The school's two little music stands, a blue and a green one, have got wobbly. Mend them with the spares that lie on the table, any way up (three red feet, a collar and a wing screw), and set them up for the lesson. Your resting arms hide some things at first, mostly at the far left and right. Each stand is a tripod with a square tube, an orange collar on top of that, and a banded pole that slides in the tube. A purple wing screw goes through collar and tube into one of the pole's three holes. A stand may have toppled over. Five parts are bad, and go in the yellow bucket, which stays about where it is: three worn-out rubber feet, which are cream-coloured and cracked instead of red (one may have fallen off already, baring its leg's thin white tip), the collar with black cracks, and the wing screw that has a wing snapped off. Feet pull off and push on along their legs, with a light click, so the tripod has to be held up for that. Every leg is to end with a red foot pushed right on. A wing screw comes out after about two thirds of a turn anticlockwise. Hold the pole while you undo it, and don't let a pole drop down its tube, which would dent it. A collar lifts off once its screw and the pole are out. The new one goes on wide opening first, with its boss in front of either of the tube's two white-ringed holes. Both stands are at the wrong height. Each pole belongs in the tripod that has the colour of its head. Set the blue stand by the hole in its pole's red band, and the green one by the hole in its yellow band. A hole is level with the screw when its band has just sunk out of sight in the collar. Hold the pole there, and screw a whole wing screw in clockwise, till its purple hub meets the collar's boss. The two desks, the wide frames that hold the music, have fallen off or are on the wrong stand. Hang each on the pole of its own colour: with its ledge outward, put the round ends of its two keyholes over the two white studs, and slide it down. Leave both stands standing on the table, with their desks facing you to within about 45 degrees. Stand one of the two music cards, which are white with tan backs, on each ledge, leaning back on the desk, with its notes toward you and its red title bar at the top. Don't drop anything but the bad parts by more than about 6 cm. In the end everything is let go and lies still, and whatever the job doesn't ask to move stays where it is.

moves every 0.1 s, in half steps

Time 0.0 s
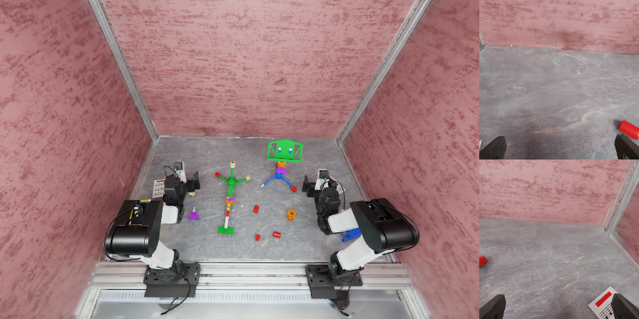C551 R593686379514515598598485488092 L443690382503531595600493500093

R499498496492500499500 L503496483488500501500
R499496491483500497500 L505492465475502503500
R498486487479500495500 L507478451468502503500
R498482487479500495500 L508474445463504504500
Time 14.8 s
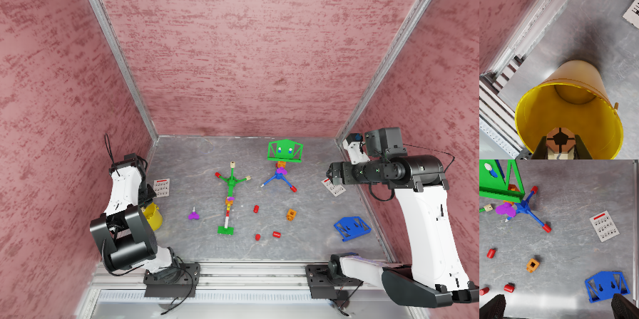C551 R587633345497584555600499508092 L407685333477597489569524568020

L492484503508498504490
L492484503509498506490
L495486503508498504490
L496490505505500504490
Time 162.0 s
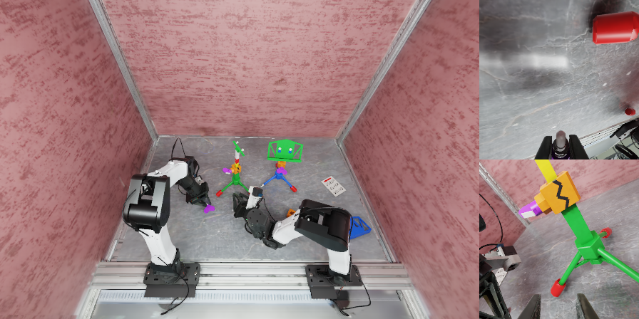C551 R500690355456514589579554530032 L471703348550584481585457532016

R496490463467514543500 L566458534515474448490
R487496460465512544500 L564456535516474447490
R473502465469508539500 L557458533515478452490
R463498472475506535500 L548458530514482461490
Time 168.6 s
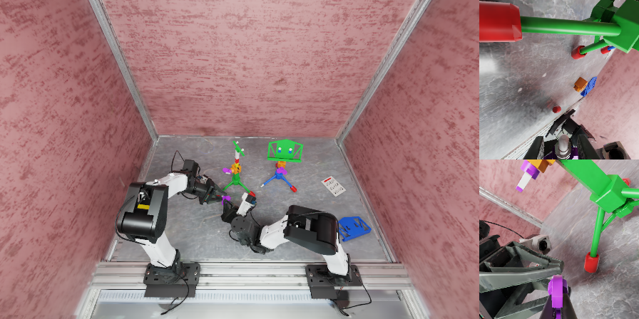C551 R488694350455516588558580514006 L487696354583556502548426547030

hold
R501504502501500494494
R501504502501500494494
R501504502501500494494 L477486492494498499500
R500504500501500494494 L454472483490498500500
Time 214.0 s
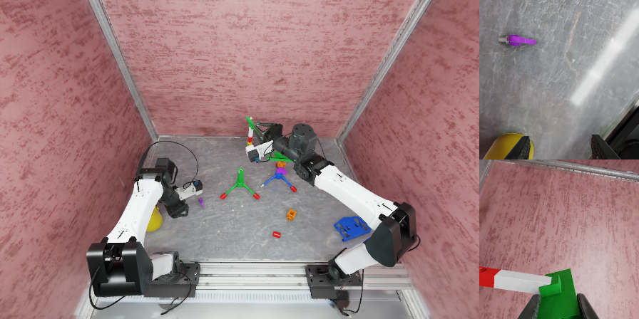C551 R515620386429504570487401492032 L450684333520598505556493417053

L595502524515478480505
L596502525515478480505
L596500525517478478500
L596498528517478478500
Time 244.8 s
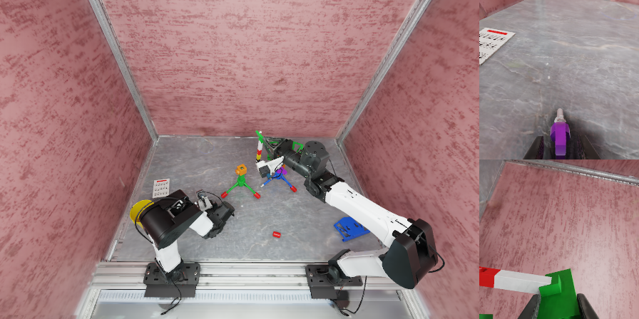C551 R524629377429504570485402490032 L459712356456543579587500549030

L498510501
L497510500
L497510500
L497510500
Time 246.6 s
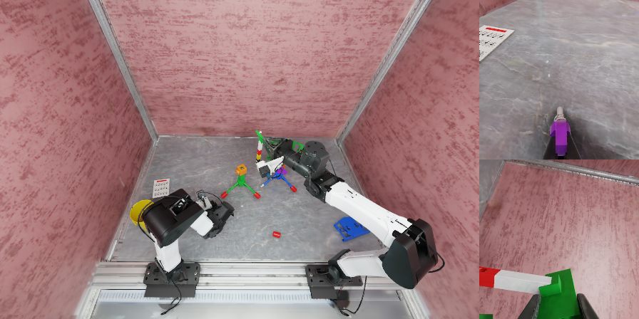C551 R524629377429504570485402490032 L459714356456544578587500549007

hold
R472488495498498501490 L499478496497502502494
R444476490 L498456494494502502494
R447476494 L498454494494502502494
R431494500494500502490 L504458499495504496494
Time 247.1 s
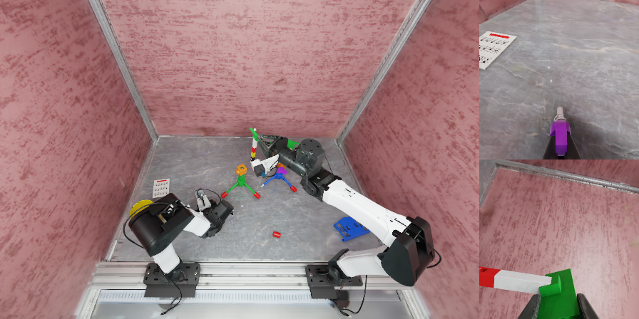C551 R518624375427501568487402488032 L459709356457545578588501548007

R429518511490502500490 L510474500493506490494
R433528516490504500490 L512480504495506489494
R455524512492504499490 L519474506496506481494
R484512509496506501490 L523470508497508478494
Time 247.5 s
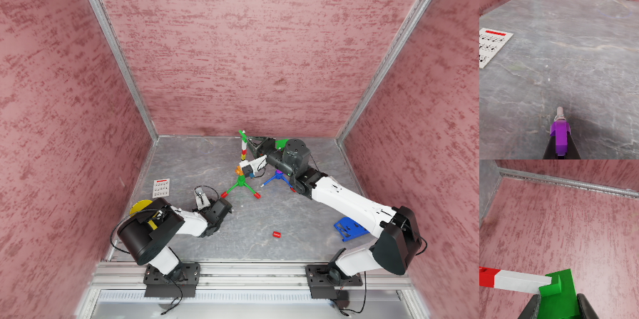C551 R509628376426505567486401492032 L459707355462550577589498546007

R497498510498506501490 L531466512497510465494
R497496507 L537462518498512455494
R493496505 L542464517496514449494
R493498505 L546464517496516446494
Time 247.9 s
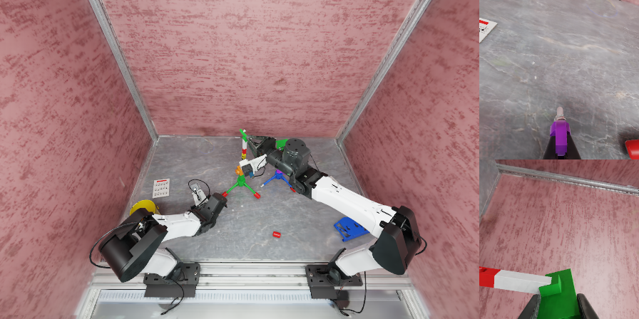C551 R509627377428504569487401491032 L462703356475558578589482542007

R495500503 L549466514495518445494
R494506502 L549464514494518443494
R496508501 L549462514496518442494
R497506500 L552456515497518441494
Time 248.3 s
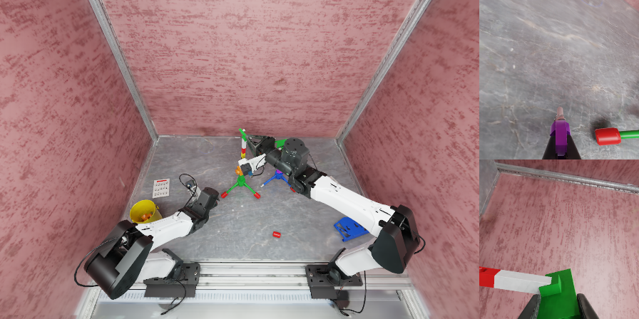C551 R509627377428504569487401492032 L466701357495565576584462538007

L555454515497520441494
L556450517499520440494
L556446517499520440494
L556440517501520438494
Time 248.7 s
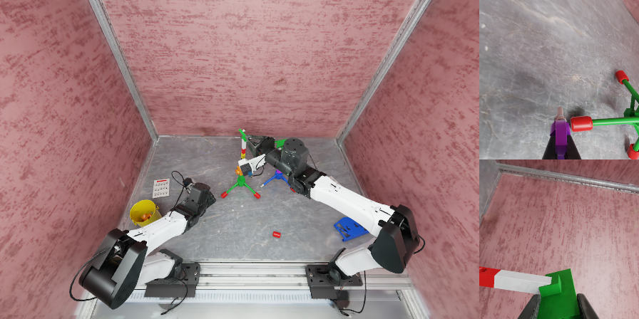C551 R509627377428505569486401493032 L469699358516568572575444536007

L555434520502520437494
L557428521505520438494
L558424523507520437494
L556418524509520437494
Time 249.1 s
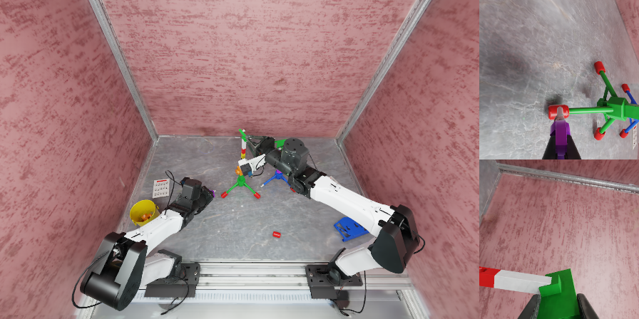C551 R509627377428505569486401493032 L473697359537564567560428536007

L553416526509520437494
L553418526511522439494
L552418525509522440494
L552416525512522440494
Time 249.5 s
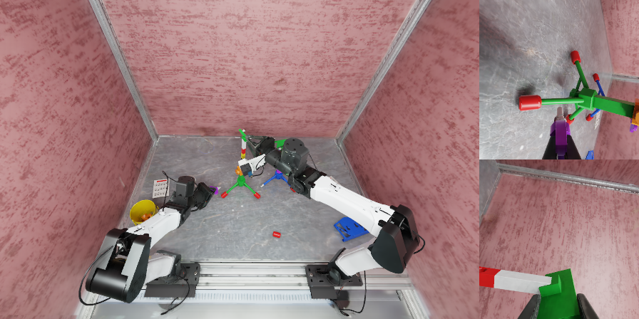C551 R509627377428505569486401493032 L477692361555554563541416536007

L549412524512522440494
L546412524515522441494
L542414522513522442494
L540416518513522442494
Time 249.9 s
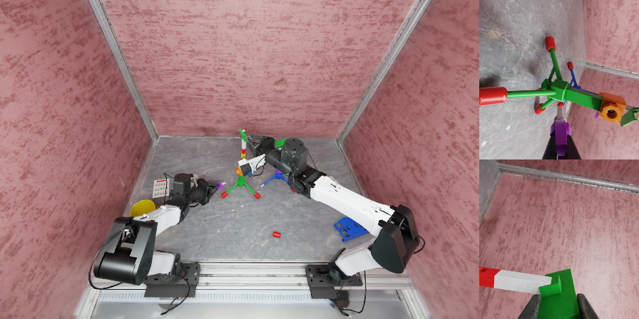C551 R509627377428505569486401493032 L482687364571538560520408535007

L531428510513518456494
L529434506511516460494
L527440503510514461494
L522450504505514462494
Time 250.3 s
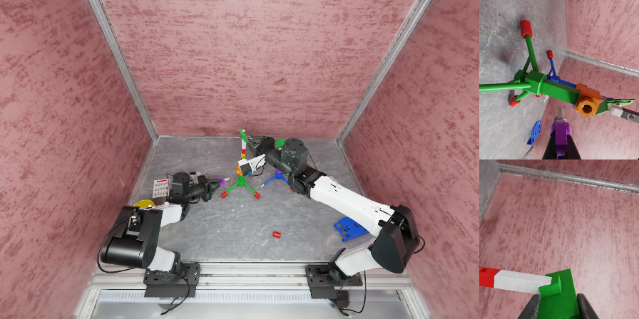C551 R509627377428505569486401493032 L485683366579524556505406534007

L518458502503512466494
L517454500505512469494
L516454498506512471494
L516458498507510475494
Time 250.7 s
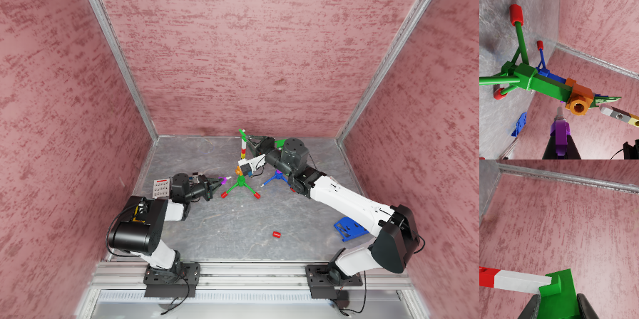C551 R509627377428505569486401493032 L486682367583516554493408537007

L513460498507510478494
L512460496508510480494
L512462496508510480494
L512466496506508481494
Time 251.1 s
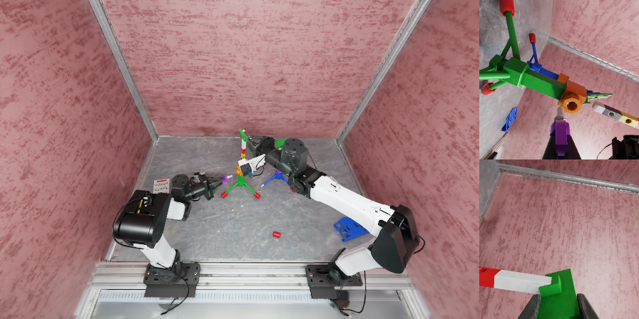C551 R509627377428505569486401493032 L487680367585509552486409539007

L512470496505508482494
L511470495504508485494
L512474496504508485494
L511474495505508489494
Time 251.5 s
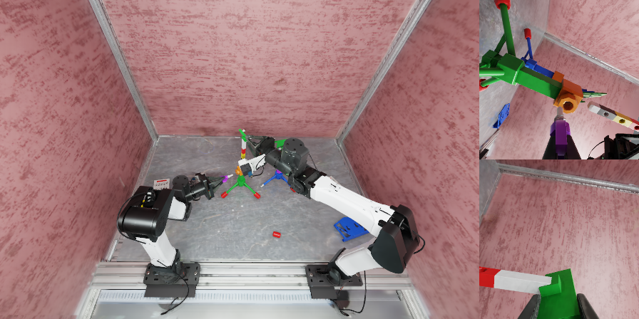C551 R509627377428505569486401493032 L488680368585505552481411541007

L511476495506508491494
L508474494508506494494
L508474494508506494494
L508478494507506495494
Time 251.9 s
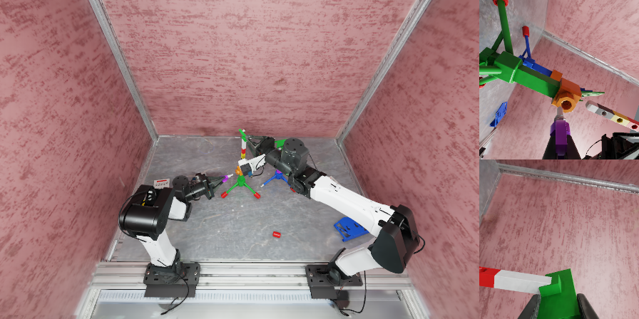C551 R509627377428505569486401493032 L488679367586504551479411541007

L508480494507506495494
L507482495506506498494
L504486499504504499494
L503492500
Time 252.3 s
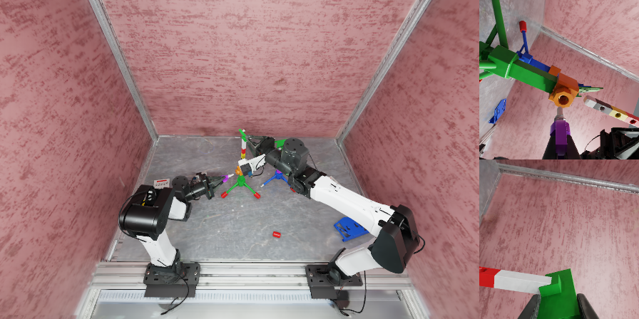C551 R509627377428505569486401493032 L488678367587502549479411540007

L501492502
L501492504
L501492504
L500494503
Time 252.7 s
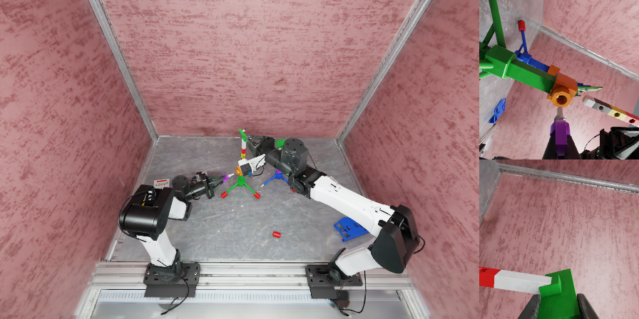C551 R509627377428505569486401493032 L489677367587502549479410540007

L498496501
hold
hold
hold
hold
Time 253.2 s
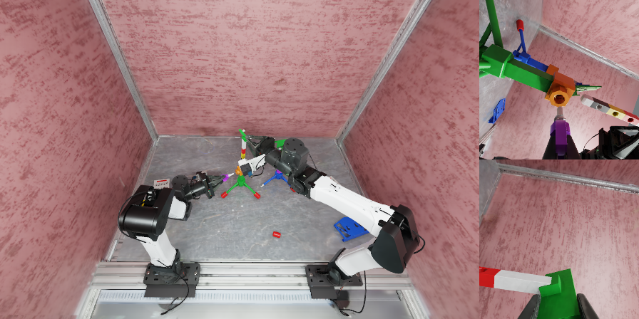C551 R509627377428505569486401493032 L489676367587501549479410539007

hold
hold
hold
hold
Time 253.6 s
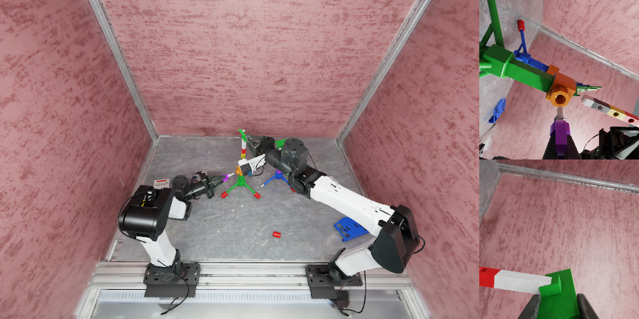C551 R508627377428505569486401493032 L489677367587502549479411540007

hold
R497508500
R497512500
R497518500
R497522500
R497530500
R497538500500502497490
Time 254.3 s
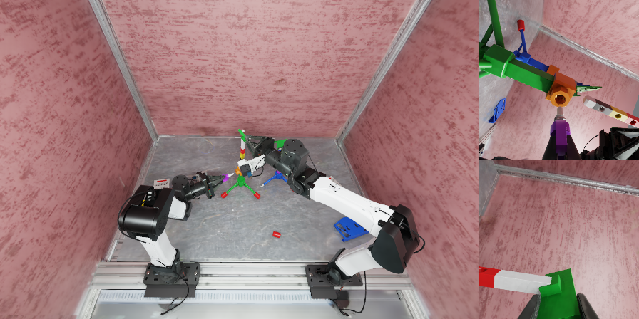C551 R508627376427503569487401491032 L489677367587502549479411540007

R498536501
R500530503
R502524506
R502524506
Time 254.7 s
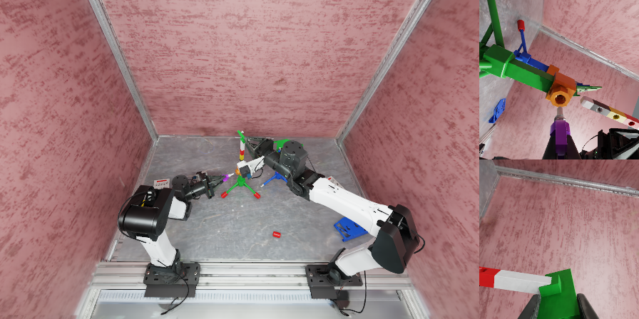C551 R507628376427503568488401491032 L489677367587502549479410539007

R502526506
R502528506
R502526506
R501518504
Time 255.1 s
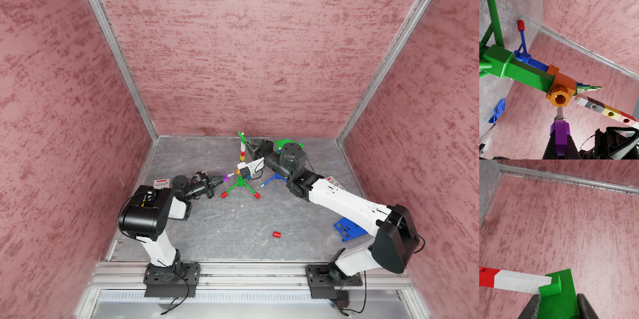C551 R508630376428504569487401491032 L489677367587502549479410539006

R498510504
R498506504
R498506501
R498504501
